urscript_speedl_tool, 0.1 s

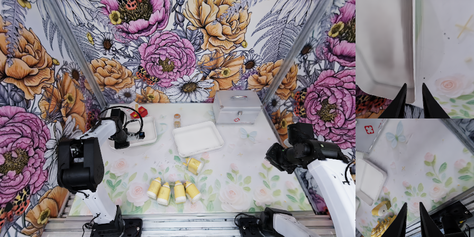R 391 607 285, -1 94 35, 71 25 -66, 25. L -286 737 439, -4 98 19, 21 19 -96, 30. Camera 798, 0 76 65, 100 0 0

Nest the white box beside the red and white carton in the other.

speedl(in_tool([0.008, 0.007, -0.006, -0.01, 0.03, 0.05]), a=5) # right
rq_move(187) # right
speedl(in_tool([-0.001, 0.000, 0.037, 0.00, 0.00, 0.00]), a=5) # left
rq_move(172) # left
